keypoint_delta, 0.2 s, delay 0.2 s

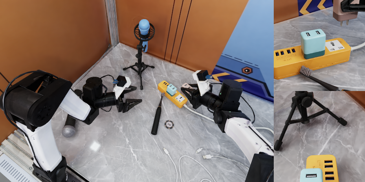R 208 588 449, -61 29 74, 78 4 63, 26. L -3 601 423, 94 17 31, 31 -2 -95, 66. Camera 709, 0 80 59, 100 0 0

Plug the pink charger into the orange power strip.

R503517502518498516478495484 L500500500501500496499500504
